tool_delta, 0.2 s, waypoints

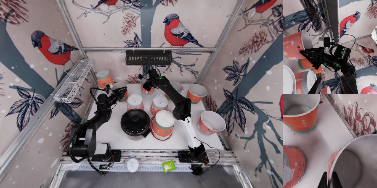R 22 670 674, -50 73 47, 52 -18 84, 7. L -124 558 533, 67 -12 73, 12 -96 -27, 27. Camera 849, 0 75 66, 100 0 0

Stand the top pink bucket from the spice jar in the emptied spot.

R474495525502494497496 L500500500500500500501
